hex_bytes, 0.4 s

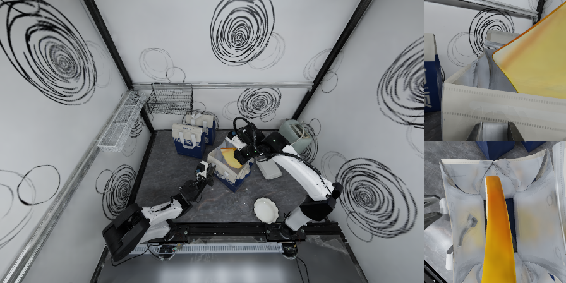R 123 590 392, -34 87 36, 74 1 67, 9. L 3 667 378, 54 -5 84, 83 -12 -54, 22. Camera 901, 0 77 64, 100 0 0

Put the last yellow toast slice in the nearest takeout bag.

8198037DA7DB81F809FB9800800800800800800DDE
